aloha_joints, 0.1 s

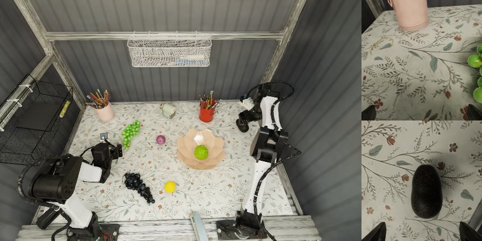R joints -18 139 137 -76 -10 -38, 500 -432 102, 25 11 -96, 36 -93 -2, 79. L joints -5 100 25 47 -18 -1, 400 322 43, 87 23 -44, 19 -97 -14, 97. Camera -123 -59 878, 63 -1 -77, -3 -100 -1
[-0.079, 1.752, 0.445, 0.823, -0.310, -0.017, 1.00, -0.313, 2.422, 2.386, -1.319, -0.175, -0.662, 0.81]

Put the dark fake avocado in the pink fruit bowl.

[-0.079, 1.752, 0.445, 0.823, -0.310, -0.017, 1.00, -0.312, 2.426, 2.379, -1.311, -0.175, -0.664, 0.80]
